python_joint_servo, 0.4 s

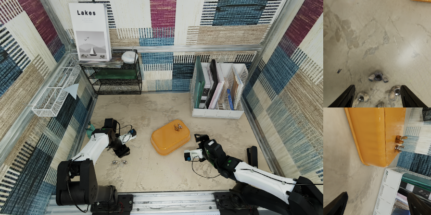R joints 40 59 19 6 18 -79, 266 -144 99, 78 28 -55, 52 19 83, 88. L joints 1 81 48 -48 14 53, 260 267 62, 16 -24 -96, -80 -59 1, 70. Camera -106 52 891, 62 0 -78, -2 -100 -1
right.servo_j([0.705, 1.030, 0.340, 0.099, 0.307, -1.382])
right.gripper.move(0.088)
left.servo_j([0.013, 1.406, 0.845, -0.830, 0.237, 0.926])
left.gripper.move(0.070)

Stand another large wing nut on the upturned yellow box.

right.gripper.move(0.089)
left.servo_j([0.027, 1.395, 0.821, -0.806, 0.270, 0.948])
